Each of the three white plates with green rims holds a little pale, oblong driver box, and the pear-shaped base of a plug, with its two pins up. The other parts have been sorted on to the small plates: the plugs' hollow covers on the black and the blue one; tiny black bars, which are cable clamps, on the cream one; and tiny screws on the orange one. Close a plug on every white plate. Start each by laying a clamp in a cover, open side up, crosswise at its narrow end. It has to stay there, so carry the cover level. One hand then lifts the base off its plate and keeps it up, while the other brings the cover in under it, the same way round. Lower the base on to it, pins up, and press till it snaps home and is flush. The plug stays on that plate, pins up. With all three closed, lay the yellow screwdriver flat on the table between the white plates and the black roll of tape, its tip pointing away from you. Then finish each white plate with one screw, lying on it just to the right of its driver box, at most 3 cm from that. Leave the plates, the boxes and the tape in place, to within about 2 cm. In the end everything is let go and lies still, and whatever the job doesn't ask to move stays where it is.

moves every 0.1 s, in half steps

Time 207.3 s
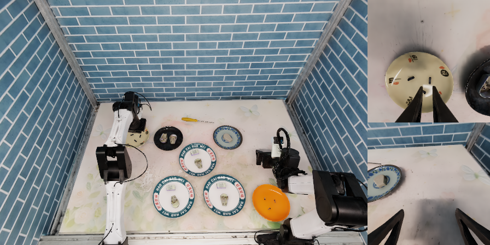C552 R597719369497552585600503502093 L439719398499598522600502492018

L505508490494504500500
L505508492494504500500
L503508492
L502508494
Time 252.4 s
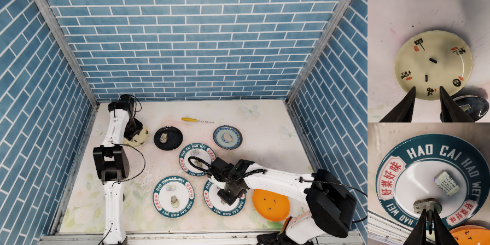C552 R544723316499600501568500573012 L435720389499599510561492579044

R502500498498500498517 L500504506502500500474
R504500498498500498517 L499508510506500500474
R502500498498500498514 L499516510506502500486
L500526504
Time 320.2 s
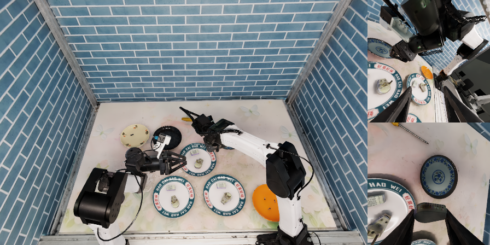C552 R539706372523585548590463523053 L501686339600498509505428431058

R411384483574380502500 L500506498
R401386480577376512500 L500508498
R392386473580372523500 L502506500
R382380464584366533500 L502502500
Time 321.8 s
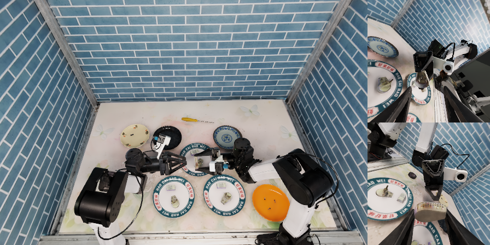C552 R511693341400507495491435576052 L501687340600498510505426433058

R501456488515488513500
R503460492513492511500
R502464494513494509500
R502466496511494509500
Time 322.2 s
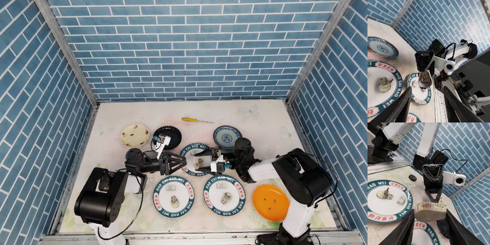C552 R511692340400504492491434575052 L501687340600498510505427432058

R502470498511496507500
R502476498508498505500
R502484498506498502500
R500488498
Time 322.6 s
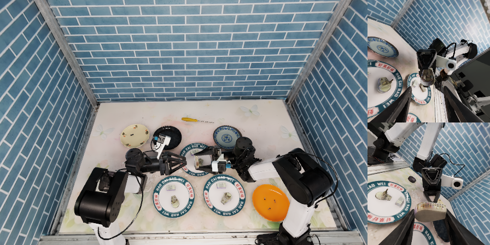C552 R511689340401502489491432572052 L501687340600498510505427432058

R500490500
R500492500
hold
hold
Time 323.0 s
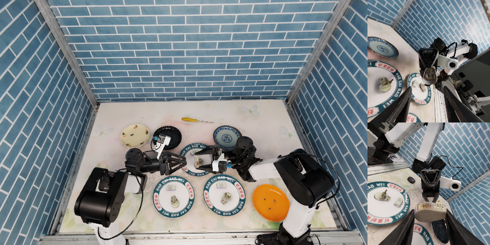C552 R511688340401502489491430571052 L501687340600498510505427432058

hold
hold
R500504502
hold
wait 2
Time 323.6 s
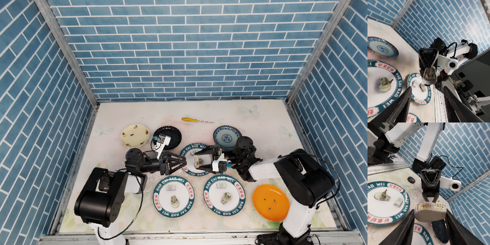C552 R511688340401502489491430571052 L501687340600498510505427432058

L508500501500496500500
L516502503502494500500
L534508501500492500500
L553516494
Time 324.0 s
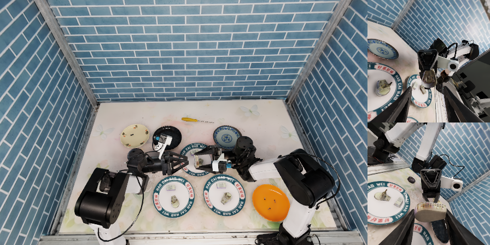C552 R511688340401502489491430571052 L503686340599498511506428431058

L555518490496496502500
L549520494496498502500
L532520499
L522518502496498502500
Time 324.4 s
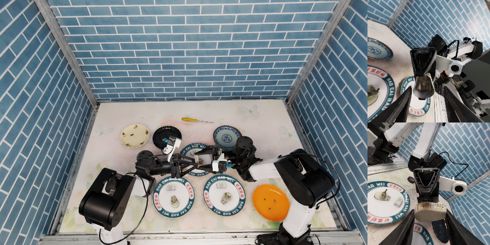C552 R511688340401502489491430571052 L511687337599498510505428431058

L512518505
L506518506
L503518508
L504518506
L504518506
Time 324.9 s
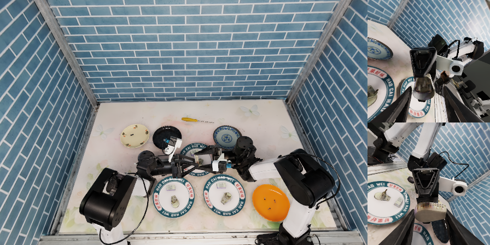C552 R511688340401502489491430571052 L512687337599498511506428431058

L504516506
L504510504
L504502502
hold
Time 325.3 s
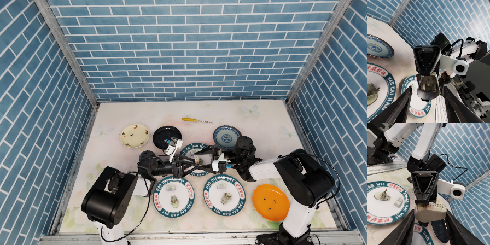C552 R511688340401502489491430571052 L513689337599499511507427432058

hold
hold
hold
L500500500500502500473
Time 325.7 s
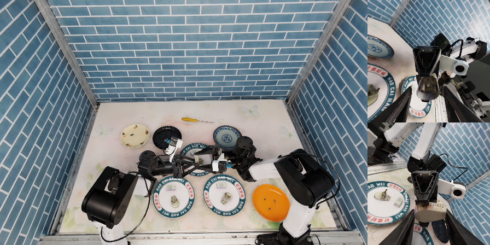C552 R511688340401502489491430571052 L513689338599499511507427432052

L500500500500502500473
L500500500500502500486
hold
hold
hold
L498502500500500500506
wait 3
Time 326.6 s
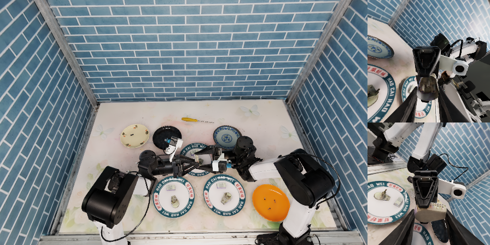C552 R511688340401502490491430571052 L513689338599499511506427432036

R500500498500500500520
R500500498500500500520
R500500498500500500513
hold
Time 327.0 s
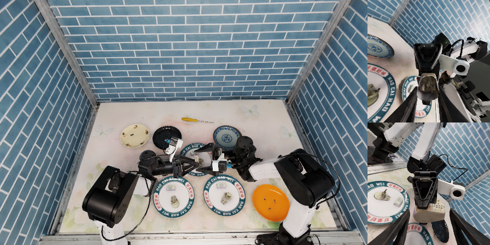C552 R511688340401502490491430571071 L513689338599499511507427432036

L500496498
L500496498
L500496498
L500496498
R516510497492500497500 L486512503490496505500
R532520499485498493500 L471530506477492510500
R559532513477512482500 L446542526474472524500
R582538527474526472500 L422544548477450538500
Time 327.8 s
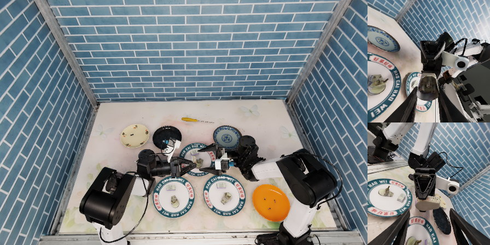C552 R515690341400504492491434575071 L510693339599504513511422438036

R589546535476550452491 L412546567477432558500
R587558543475566434491 L412562577474420574500
R579578536462574423495 L413580579459414583500
R582598531449578416500 L409586579451410586500
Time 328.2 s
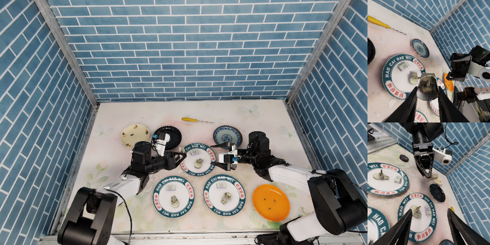C552 R529693349408531523502444583063 L497696352580536549557428460036

R578592528438578423500 L406580571441408582500
R572574522435578431500 L405568561438408577500
R563556519428576448500 L407560555429408564500
R557542519425578464500 L412566547419408554500
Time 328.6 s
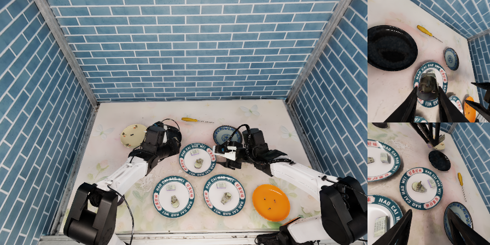C552 R536701355434565538519466592063 L490700367541569560584446505036

R546534522425576482500 L417570535411408539500
R538538521426572492500 L422564526407408531500
R525530516442556501500 L426560518406408519500
R517516517457544507500 L429556508405408512500
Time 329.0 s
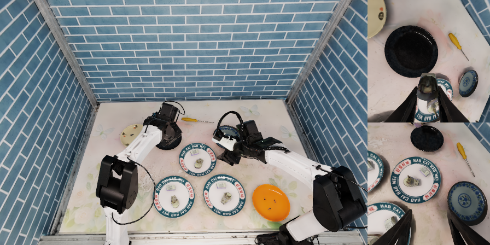C552 R540704360449579534547492588063 L486705381514591540577464553036

R509504509473528508500 L432566503419420508500
R507500507486518505500 L438572499433432505500
R504500502492510503500 L455584482451454506500
R502500500494504502500 L475584482467472505500
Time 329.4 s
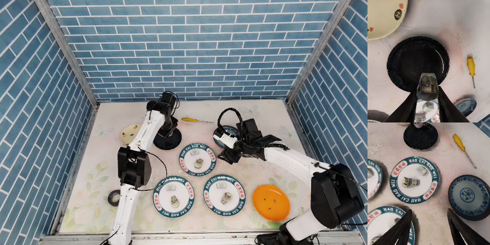C552 R541704360450580533555499584063 L480714390506597522557479579036

L484570469473484506500
L488552475479488506500
L488536477483490507500
L488524479488492505500
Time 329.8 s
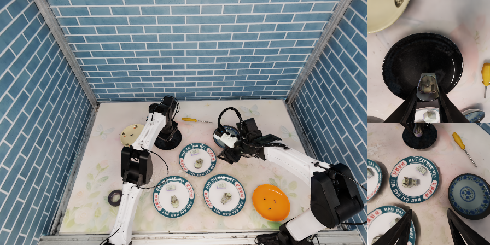C552 R541704360451581532555500583063 L480721389505598517554483582036

L488516477488494505500
L488514477488494505500
L488512477490494505500
L490512479490494505500
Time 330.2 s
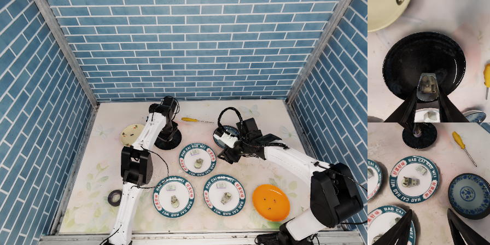C552 R541704361451581532556501583063 L479722389504599516554484583036

L489510481490496505500
L491506485494496504500
L493504493
L494506498
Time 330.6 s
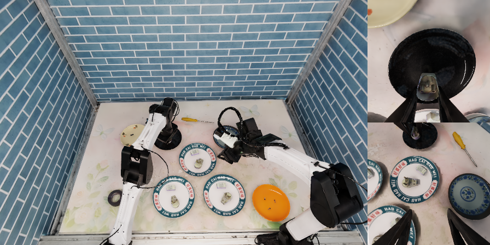C552 R541704360451581532555501583063 L479723387503599512552488584036

L496500500
L496500502
hold
hold
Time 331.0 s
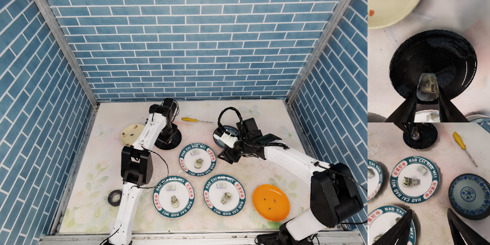C552 R541704360450581532555501583063 L478723386502599512552489585036

hold
L500500506
L501504508504500500500
L501510508
L501518508
L500514502500502500500
L500508502
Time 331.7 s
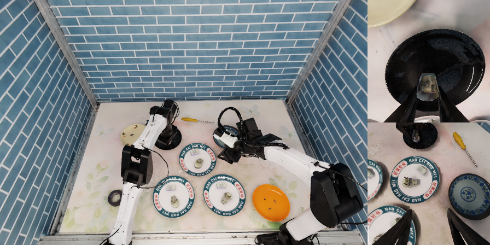C552 R541704360450581532555501583063 L478726386502599512552489585036

hold
hold
L502492504502500498515
L502492502502500498515
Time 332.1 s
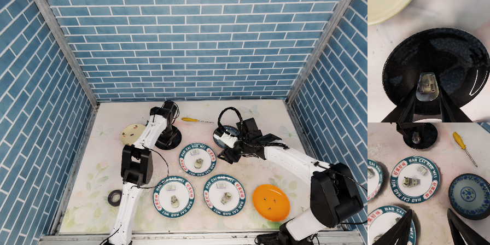C552 R541704360450581532555501583063 L478727386502599512552489585045

L502492502502500498510
L500492500
L500492498
L500492498
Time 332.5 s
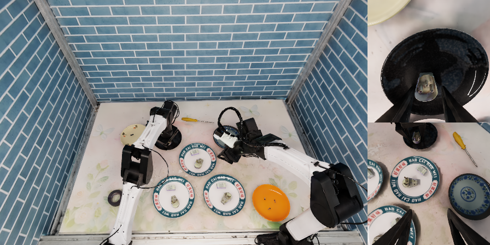C552 R541704360450581532555501583063 L478727387502599512552489585050

L500492498
L500492500
L499490492496500500500
L497486484492500501500
L499468490496502500500
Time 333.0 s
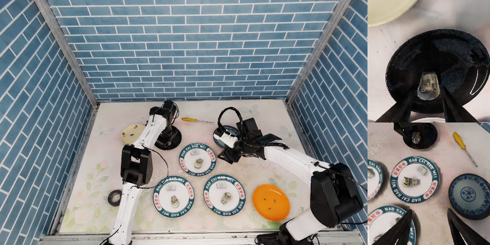C552 R541704360450581532555501583063 L477726385501599510552491585050

L504454502500502498500
L497446514510514497500
L488448519516526497500
L463476509507552507493
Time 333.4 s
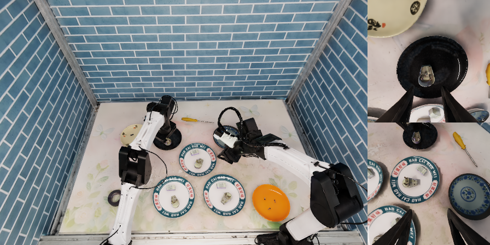C552 R541704360450581532555501583063 L476718386502599513557488581049

L446474518509574511493
L434474527511596519500
L426478528512612525500
L427476532512622529500
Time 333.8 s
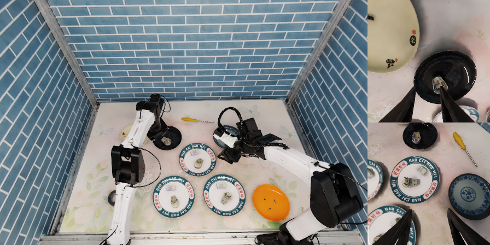C552 R541704360450581532555501583063 L464717388501599513585492551044

L425476534511626535500
L427478540511628537500
L426482542513628539500
L427490538507628537500
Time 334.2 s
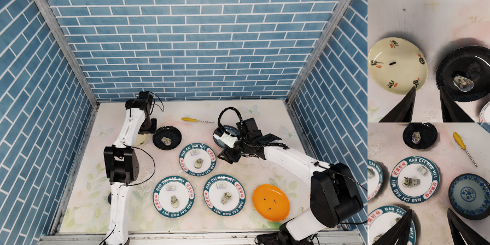C552 R541704360450581532555501583063 L453715392497598517600503503044

L427500534503628536500
L429498536503630532500
L433504541506630529500
L437516541506626523500
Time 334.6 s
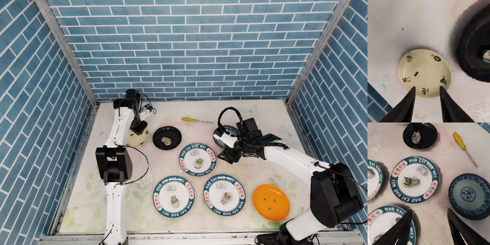C552 R541704360450581532555501583063 L438713395493598521579518442044

L441528539505622518500
L457540539503602512500
L471550536503584508500
L495558518498558504500
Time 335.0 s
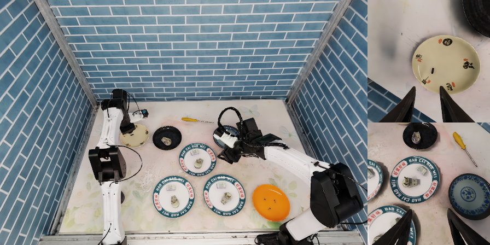C552 R541704360450581532555501583063 L428714398496597525545524414044

L509558509496538502500
L515550509496522498500
L517534511500514496500
L517522517502510496500
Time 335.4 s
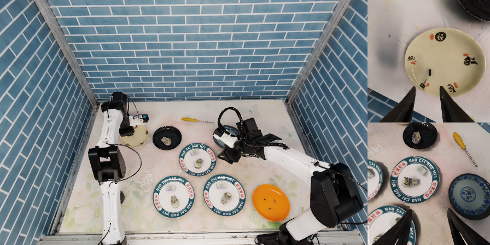C552 R541704360450581532555501583063 L427718397496597522536522409044

L517522515502508496500
L515520515502506494500
L517522515502506494500
L515520513502504496500
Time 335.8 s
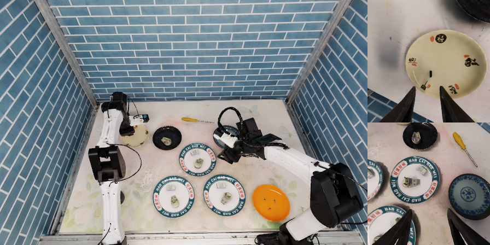C552 R541704360450581532555501583063 L428718398498597523535522409044

L511520511
L506512506
L502506502
hold
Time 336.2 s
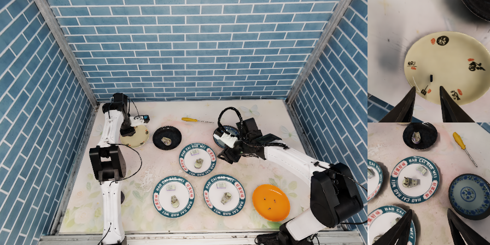C552 R541704360450581532555501583063 L428721399499597523534522409044

hold
hold
hold
hold
L500502502500498500474
